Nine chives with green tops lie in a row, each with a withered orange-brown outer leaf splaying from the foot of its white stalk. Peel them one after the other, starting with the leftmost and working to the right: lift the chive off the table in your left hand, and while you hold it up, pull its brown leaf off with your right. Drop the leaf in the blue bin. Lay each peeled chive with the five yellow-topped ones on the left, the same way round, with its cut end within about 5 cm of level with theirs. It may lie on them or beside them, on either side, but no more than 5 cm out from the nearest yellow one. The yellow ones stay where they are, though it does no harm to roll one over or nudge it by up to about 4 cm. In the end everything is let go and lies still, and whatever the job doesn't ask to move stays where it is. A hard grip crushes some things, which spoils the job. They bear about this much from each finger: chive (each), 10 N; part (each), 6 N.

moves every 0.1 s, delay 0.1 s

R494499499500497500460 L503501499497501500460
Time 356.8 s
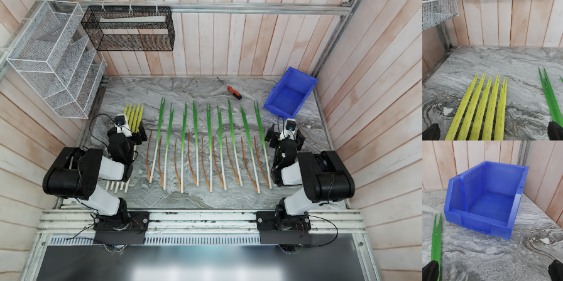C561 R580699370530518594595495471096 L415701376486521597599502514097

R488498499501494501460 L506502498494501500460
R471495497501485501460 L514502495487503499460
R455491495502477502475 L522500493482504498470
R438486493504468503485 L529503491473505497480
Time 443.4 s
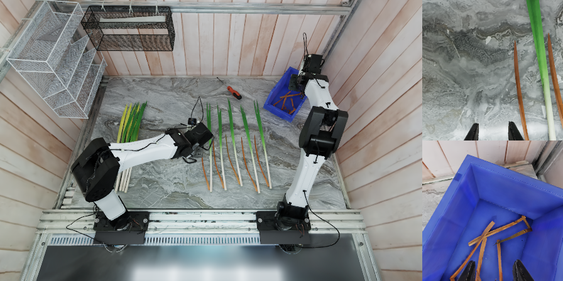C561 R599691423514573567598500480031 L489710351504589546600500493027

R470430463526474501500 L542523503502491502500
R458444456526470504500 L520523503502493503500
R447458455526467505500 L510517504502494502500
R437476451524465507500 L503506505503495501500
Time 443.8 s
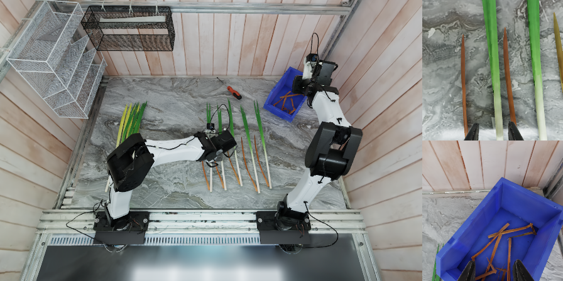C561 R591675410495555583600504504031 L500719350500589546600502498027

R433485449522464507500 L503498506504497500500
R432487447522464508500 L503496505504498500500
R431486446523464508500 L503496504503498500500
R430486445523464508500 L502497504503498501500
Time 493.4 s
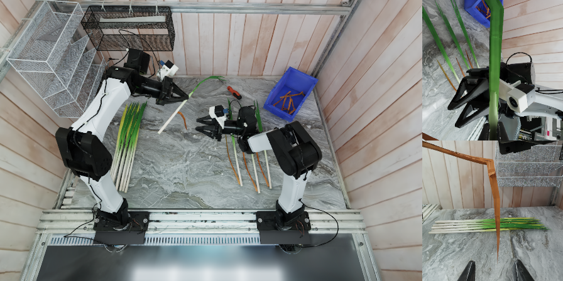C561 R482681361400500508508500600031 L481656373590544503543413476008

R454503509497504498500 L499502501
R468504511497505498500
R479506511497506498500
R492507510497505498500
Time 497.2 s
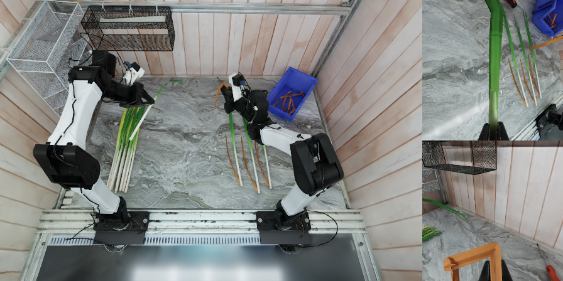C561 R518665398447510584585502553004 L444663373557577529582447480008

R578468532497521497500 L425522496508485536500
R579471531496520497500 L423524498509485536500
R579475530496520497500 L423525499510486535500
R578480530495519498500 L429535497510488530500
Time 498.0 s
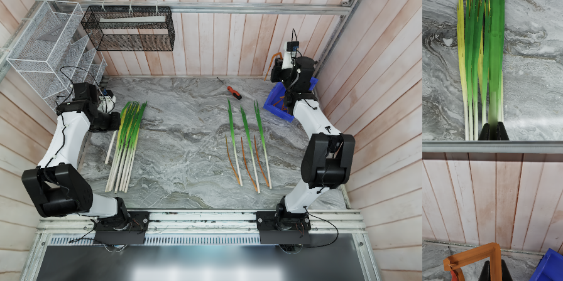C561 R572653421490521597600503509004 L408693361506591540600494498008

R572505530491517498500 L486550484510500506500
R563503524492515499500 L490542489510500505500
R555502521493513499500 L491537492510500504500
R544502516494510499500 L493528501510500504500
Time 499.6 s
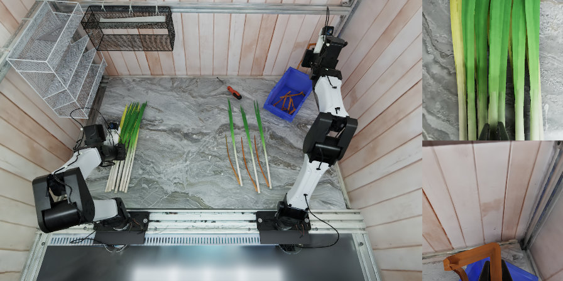C561 R606655434516535592598501483004 L404720352502588548600499497008

R500497501
R500497501
R500497501
R500497501
R500497500
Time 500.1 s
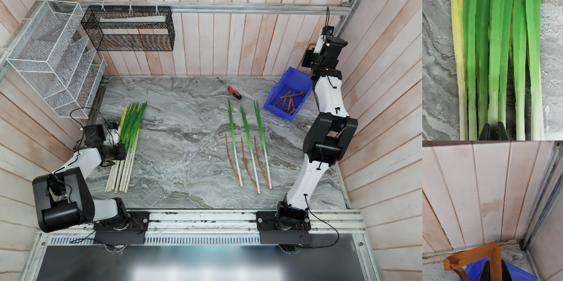C561 R606655434516535592598500483004 L404720353502587549600499497008

hold
hold
hold
hold
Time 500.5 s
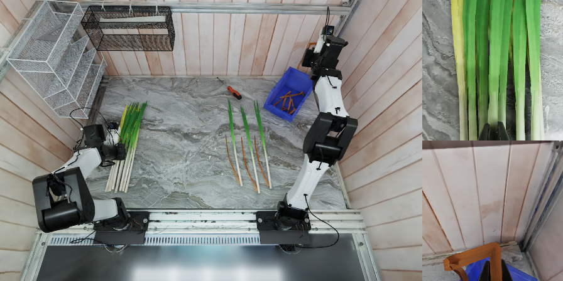C561 R606655435516534593598500483004 L404720352502587549600499497008

hold
R500509500497501501500 L500501499499500500514
R500518500494501501500 L500501499499500500514
R500542499486502503500 L500500499500500500508
R499564499478503505500
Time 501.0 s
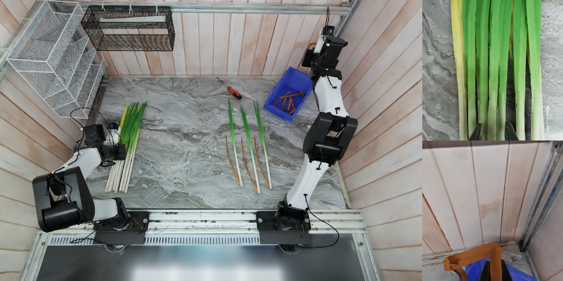C561 R606656435517536592598500482004 L404720352502588548600499497021

R498583497471504506500 L500493499
R498593493468505507500 L501485500
R493587486468504507500 L513470501
R488577480470504507500 L524455504501499501500
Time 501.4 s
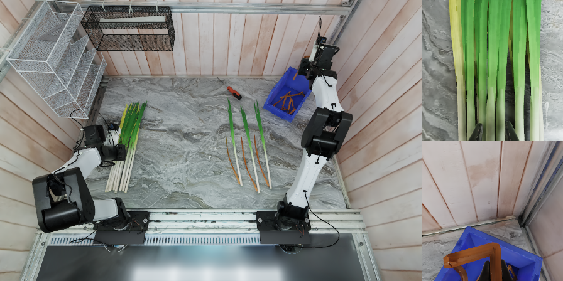C561 R608680435519558579597499477004 L405719351503589546600498498021

R481551472476503506500 L549455508502498502507
R476531467482502505500 L566466505501496501507
R478516469487501504500 L574483500498493501505
R482509471490501503500 L570490500498488501500
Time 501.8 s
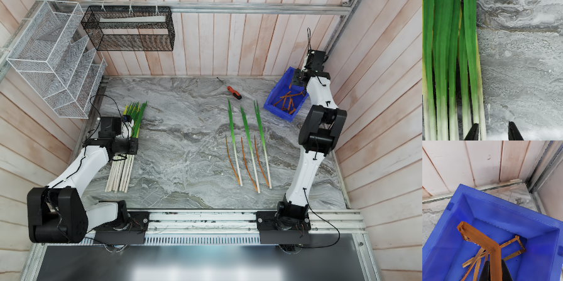C561 R603695430517573566597499476004 L428708352507588548599498489028

R488496478494501502528 L567490506500485502500
R492489483497501502528 L567490509502484502500
R492483484500499502515 L569490511504485502500
R491482483501498502500 L569491511504485502500
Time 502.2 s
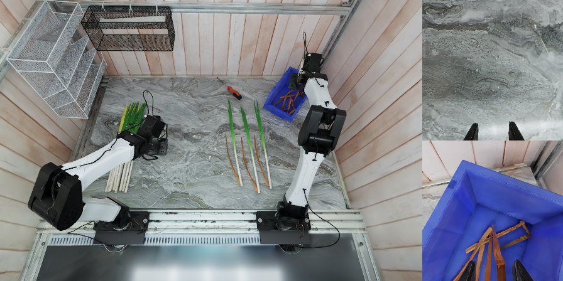C561 R602694427517575564597499476031 L456708352505589544600499492028

R488468478506493501500 L570492511505486502500
R486452477512488500500 L571493511505487502500
R481437472519482500500 L571494509504488503500
R477427470524477500500 L571495509504489503500
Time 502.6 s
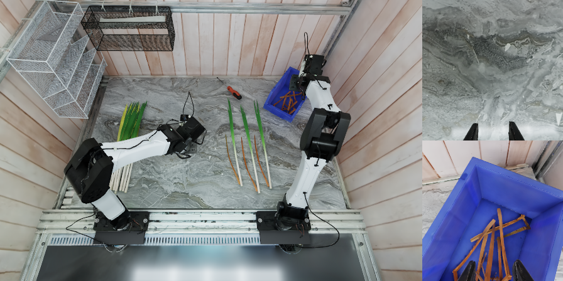C561 R599687421512570570599500483031 L483708354502589545600498498028

R469436462526474501500 L570497507504490503500
R461448456526471502500 L569499505503491504500
R451466451523469503500 L566504503502492505500
R446475450522468503500 L564507503502493506500
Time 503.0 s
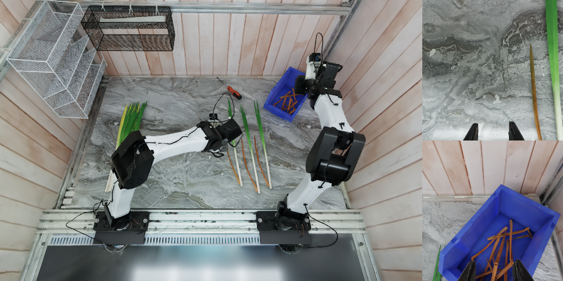C561 R591671407494551586600502505031 L513709356502588547600495504028

R450480455520472503500 L547516500502494507500
R455481459518475503500 L531523498502495508500
R466483471514480503500 L509523496501496509500
R474487478511484502500 L500517499502497508500
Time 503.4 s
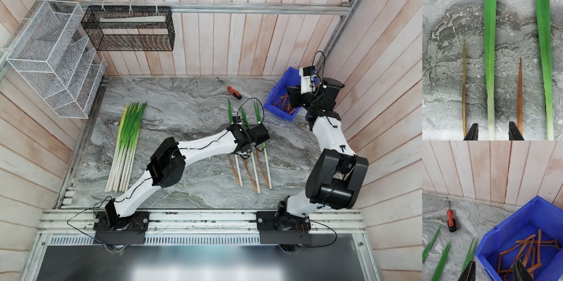C561 R579667395474536589596502528031 L530717356500589546600496507028

R483493486506489502500 L494506500503498507500
R487498488503493502500 L495498501504498505500
R491500490501495502500 L496494501504499504500
R492501490500496501500 L496495501504499505500
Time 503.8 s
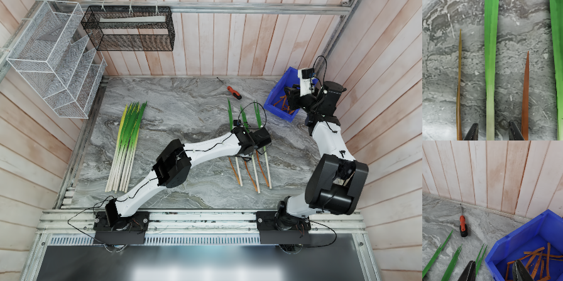C561 R577664394468530590594500534031 L530720356498589546600498509028

R493502491499496502500 L496497501503500505500
R493503491499497501500 L496497501503500505500
R494503492499497501500 L496499499503500505500
R496503495 L496500498502500504500
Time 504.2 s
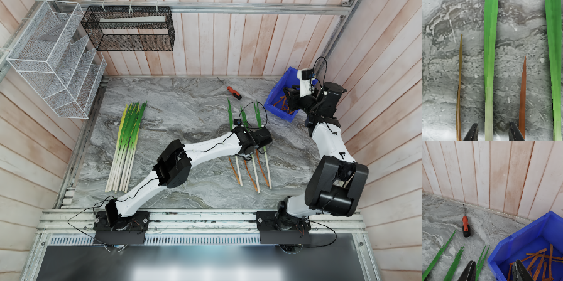C561 R575664392466530589593500536031 L530719357496588548600499510028

R498503498 L498500499
R499503499
R500503499
R500503499
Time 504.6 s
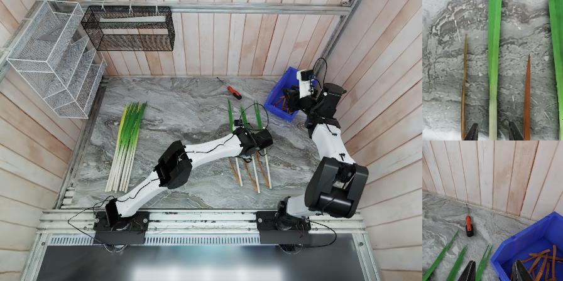C561 R575664392465529589593501537031 L529719356494587549600502509028

R500503499
R500503499
hold
hold
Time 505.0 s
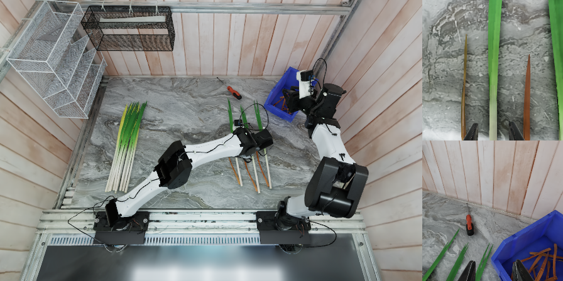C561 R575665392464530588593501537031 L529719356494587549600502510028

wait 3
L498505501
L496510503
L495517501
L496520501
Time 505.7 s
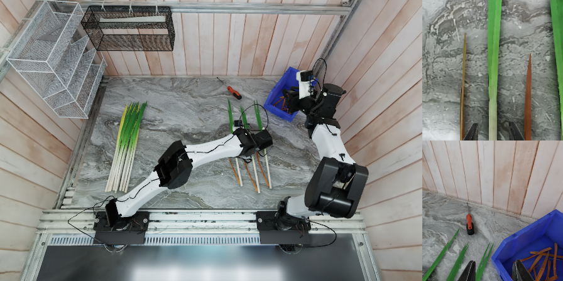C561 R575665392464530588593501537031 L529722356493587548600503510028

L498514502
L500509503
L499506502
L498505502
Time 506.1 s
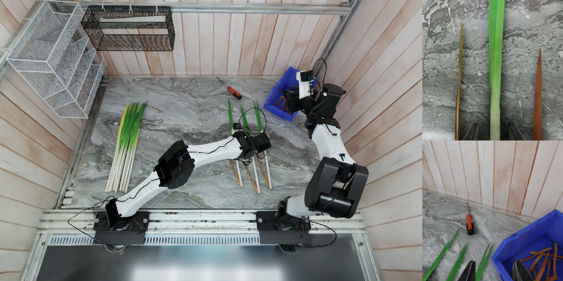C561 R575665391464530588593501537031 L529725356494587549600502510028

L496505501
L496505500
L495505500
L495505500
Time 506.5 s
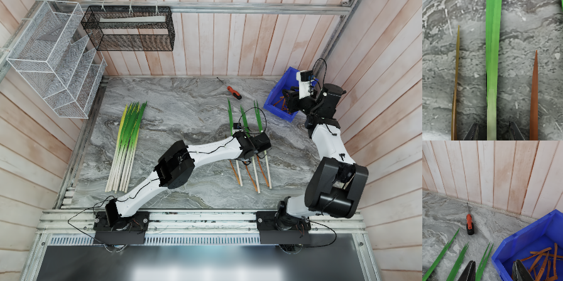C561 R575665391464530588593501537031 L529725357495587550600501510028

L495505499
L495505499
L495505499
L495504499
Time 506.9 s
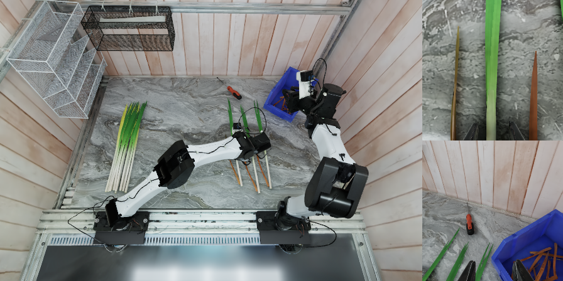C561 R575665392465530588593501537031 L529725357495586550600500510028

L495504499
L495504499
L495504499
L495504499498500501480
L496504499498500501480
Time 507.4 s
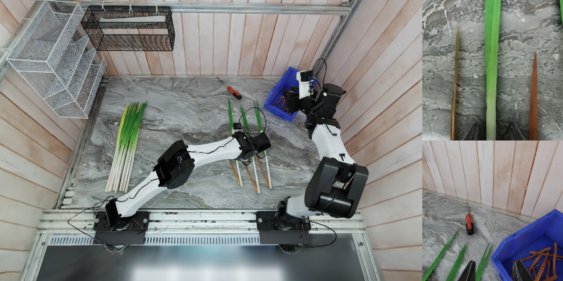C561 R575665392465530588593501537031 L529725357495586550600500509019

L497504498498500501490
L499504498
L499504498
L499504498
R496501499500499501500 L499499498497501499500
R493501498500497501500 L499495498497502498500
R482503494501493502500 L499481498497503496500
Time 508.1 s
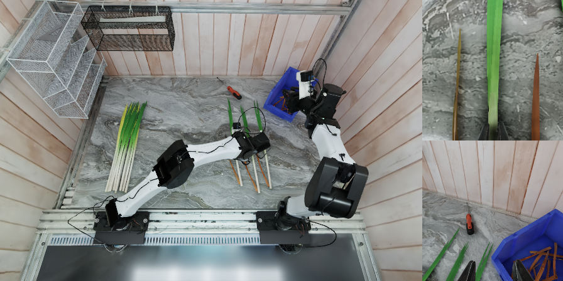C561 R575666391465531588593502537031 L529725357496587550600500509008

R472503490502490503500 L499468498497504493500
R454505484504483504500 L500445498497506489500
R442504481505478505500 L502423499498508484500
R434504478507474507500 L501402503499511476500
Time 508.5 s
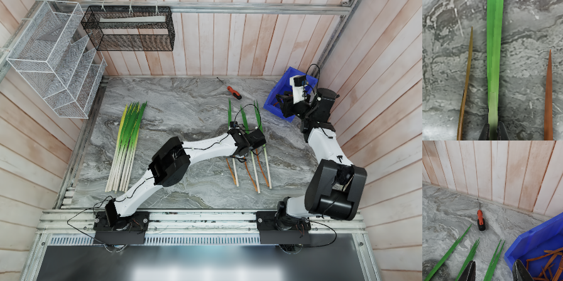C561 R564670387454530583588504547031 L524721356499591542600499506008

R429504476508472508500 L498390506500514470500
R426504474508471508500 L486394510501516466500
R425502473508471509500 L480403514501518463500
R427504474508471509500 L473416515501519463500
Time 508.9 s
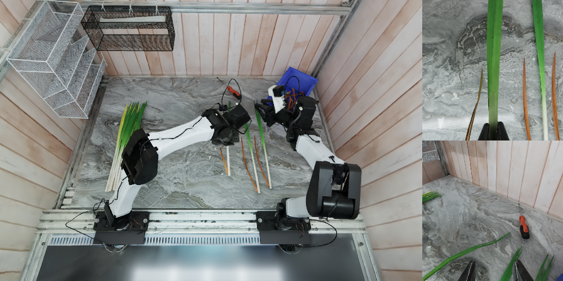C561 R541673379431522568571505570031 L514696359525591534597474499008

R428509474506471509500 L474421516501521461500
R429511474506471509500 L473423515502522460500
R429509473506471509500 L473422513504524460500
R431508473506472509500 L472421511505524460500
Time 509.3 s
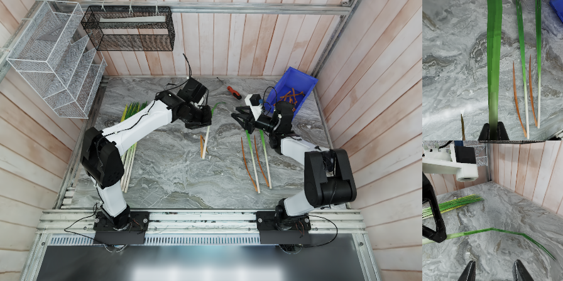C561 R517678372412514545546506588031 L496682368555581522583445495008

R433507472506472509500 L472421508506525460500
R442504476506476508500 L476427502507524464500
R450499482507479508500 L482429499508523468500
R465494489506485507500 L494438496509520474500
